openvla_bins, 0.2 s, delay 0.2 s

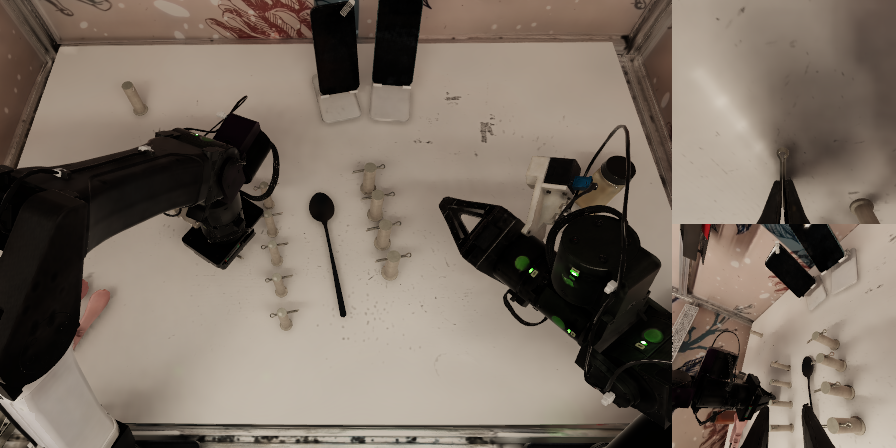R 141 -16 575, -55 -56 62, 59 27 76, 24. L -161 39 741, -8 42 90, 55 -73 39, 3. Camera 700, -1 -44 -90

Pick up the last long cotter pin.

128 128 128 128 128 128 69 144 121 119 135 158 173 0
